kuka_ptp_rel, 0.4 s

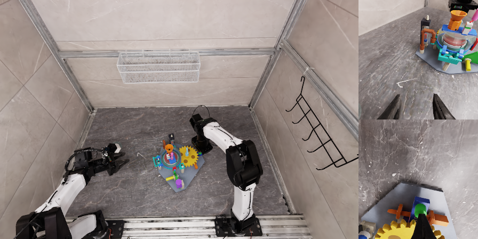R joints 22 112 86 -61 2 81, 349 -167 74, 5 -1 -100, -86 -51 -3, 0. L joints 12 67 29 -13 55 44, 283 221 137, 53 -73 -43, -81 -59 1, 40. Camera -104 -50 896, 64 0 -77, -2 -100 -1

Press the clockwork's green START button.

R: PTP_REL {A1 0.03, A2 0.01, A3 0.10, A4 -0.07, A5 0.00, A6 0.02}
L: GRIP(39.8)
